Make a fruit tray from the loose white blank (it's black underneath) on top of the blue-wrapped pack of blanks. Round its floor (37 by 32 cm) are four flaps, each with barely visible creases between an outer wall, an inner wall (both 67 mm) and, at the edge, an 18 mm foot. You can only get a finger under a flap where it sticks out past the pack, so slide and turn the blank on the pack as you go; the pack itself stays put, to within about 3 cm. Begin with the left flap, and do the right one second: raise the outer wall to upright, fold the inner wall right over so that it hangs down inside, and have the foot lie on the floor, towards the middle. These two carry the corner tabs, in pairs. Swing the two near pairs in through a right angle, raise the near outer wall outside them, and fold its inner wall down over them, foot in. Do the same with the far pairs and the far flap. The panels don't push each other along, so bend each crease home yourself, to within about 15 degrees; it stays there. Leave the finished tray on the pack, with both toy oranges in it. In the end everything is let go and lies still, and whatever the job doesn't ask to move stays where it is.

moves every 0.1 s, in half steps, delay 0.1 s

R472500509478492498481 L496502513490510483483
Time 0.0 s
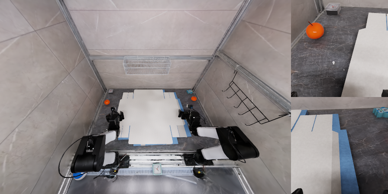C550 R594680359504540592600502495093 L428679350467538586594508533092

R447498516454486493481 L490504526480518463483
R424490524438480490470 L488498540472526446475
R415490519429476488480 L500494544470534437484
R421518498415476486470 L515510536466540432475
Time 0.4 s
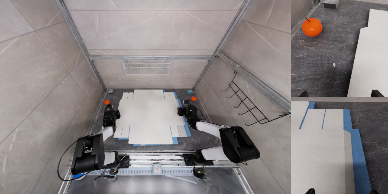C550 R583674367497556583600499504055 L422676356480550584596494527061

R428546483405476483480 L524532526459542428483
R429560471399476481489 L527542520455544425481
R429558465401474482500 L530536519457544425490
R450570458403474482500 L534534512461542426495
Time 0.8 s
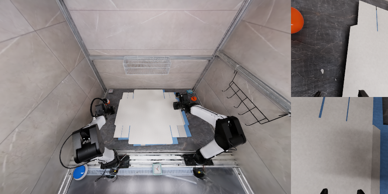C550 R570677373494584554599497516035 L420680364512566574593466515035

R471584450405474483500 L537536502461542426500
R494594442425480485500 L544542486461542426500
R503592440449486489500 L544542477462540424500
R507564448471490494500 L546546470473530442500
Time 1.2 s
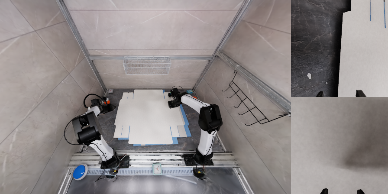C550 R566690371496598521597498526035 L421687367545569557580441509035

R505540468484494497500 L546546470485520460500
R501526482490496499500 L539534472492512477500
R500520487492496500500 L527524485498506485500
R499516489494496500500 L520516489500504487500
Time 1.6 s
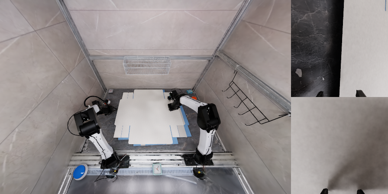C550 R566693368497599517596499527035 L425693364557566549573432508035

R501514490494496498500 L515512492499504489500
R501514490494496498500 L512506495500502492500
R501512490494496498500 L512504495500502492500
R501512490494498498500 L512504495500502492500
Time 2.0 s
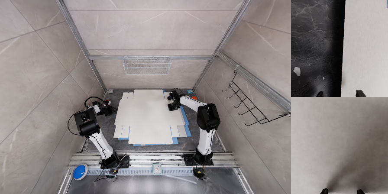C550 R566693368497599517596499528035 L425694364558566548572431508035

R501510490 L512504495500502492500
R500506492 L511504497500502492500
R500502494 L507504496500502494500
R500502494 L505502497
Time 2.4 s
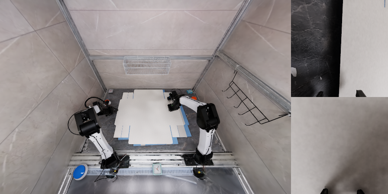C550 R566694367497599516596499528035 L426694364560564548570429507035

R500502494
R502502494
R499502496
hold
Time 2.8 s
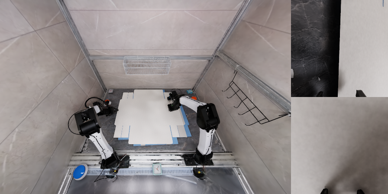C550 R566694367497599516596499528035 L427694364561563548569428507035

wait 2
R501504498
R501510498
R501516498
R501520498
R501522496
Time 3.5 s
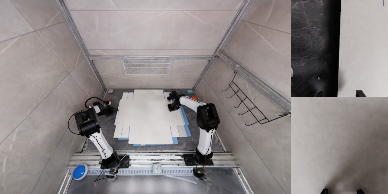C550 R566694367497599516596499528035 L427694363561563548569428507035

R502522494
R502522494
R502520494
R502520494
R502520494
R502520494
R502518494
R502518494
R502518494
R502518494
R502518494
R502518494
R502516494
R502516494
R502516494
R502516494
R502516494
R502516494 L512502503499504502500
R502516494 L524504505499506502500
R502514494 L534506506499508502500
R502514494 L542506506499512502500
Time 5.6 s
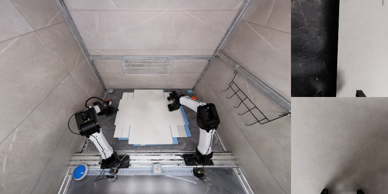C550 R566694367497599516596499528035 L428694364562563547569428506035

R502514494 L532488505499508502500
R502514494 L520468504
R502514494 L512450501499500502493
R502514494 L512432503501500502493
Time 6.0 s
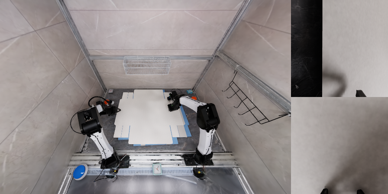C550 R566694367497599516596499528035 L433695363564564543569428504033

R502514494 L506420508505500504483
R502514494 L501418511507500504487
R502514494 L499436510505500504493
R502514494 L500454508
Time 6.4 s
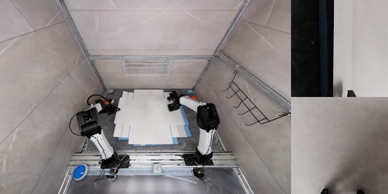C550 R566694367497599516596499528035 L434688363564564543569428504016

R502514494 L500466506
R502514494 L498468506
R502514494 L500468508505500504500
R502514494 L497468510507500504500
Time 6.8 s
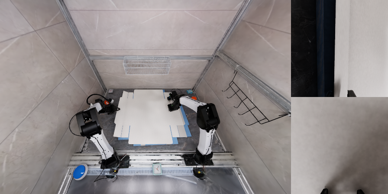C550 R566694367497599516596499528035 L434687363565564542568427506015

R502514494 L497470510507500504500
R502514494 L498476508507500504500
R502514494 L499488504
R502514494
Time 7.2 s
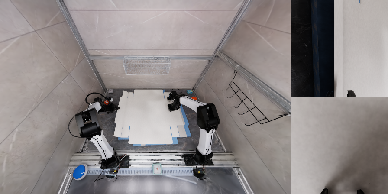C550 R566694367497599516596499528035 L434683364563564544570428503015

R502514494 L499504502
R502514494 L500506500
R502514494 L500506500
R502514494 L500504500
R502516494 L499504502
R502514494 L499504502
R502516494 L499504502
R502516494 L500504500
R502516494 L500504500
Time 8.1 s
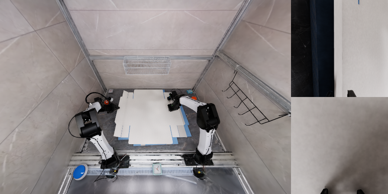C550 R566694367497599516596499528035 L434683364563564544570429503015

R502516494 L500504500
R502516494 L501504498
R502516494 L501504498
R502516494 L501504498
R502516494 L501504498
R502516494 L501504498
R502518494 L501504498498500499484
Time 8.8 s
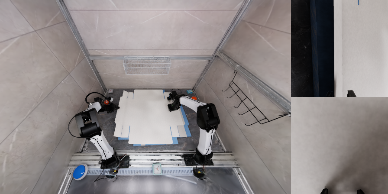C550 R566694367497599516596499528035 L434683364563564545570429503015

R502518494 L501504498498500499484
R502518494 L501504498
R502518494
R502518494
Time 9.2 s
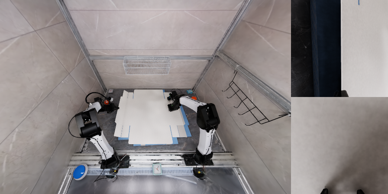C550 R566694367497599516596499528035 L434683364563564545570429502001

R502518494
R502520494 L513486500498500514500
R502520494 L525468501497500530500
R502520494 L537454500498498543500
R502522494 L547442497498498549500
R502520494 L545448494497496553499
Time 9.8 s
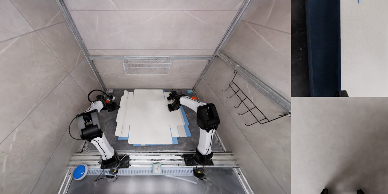C550 R566694367496599516596499528035 L439678365552574543581442502001

R504518495 L537456494498496556500
R504518493 L540462493498496556500
R504518493 L544460492498496556500
R504516493 L559458492500496556500
